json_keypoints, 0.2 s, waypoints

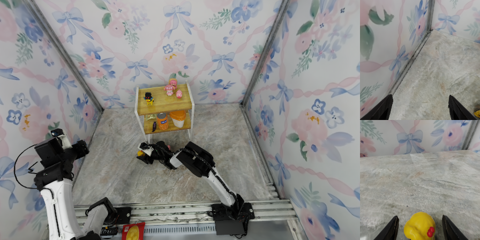R 322 192 46, 26 94 -24, 97 -26 1, 56. L 252 433 280, 75 34 -57, 42 -91 0, 77. Camera -100 -71 892, 62 1 -78, -3 -100 -3
{"right": {"points": [291.8, 79.1, 74.4, 285.8, 201.4, 45.3, 359.1, 181.6, 46.4]}, "left": {"points": [162.5, 391.7, 348.7, 272.4, 388.8, 280.4, 231.7, 476.8, 279.9]}}

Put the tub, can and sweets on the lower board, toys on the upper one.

{"right": {"points": [289.9, 80.8, 69.3, 284.0, 202.6, 38.0, 357.3, 182.4, 38.0]}, "left": {"points": [162.5, 391.9, 348.9, 272.3, 389.0, 280.5, 231.7, 476.7, 280.0]}}
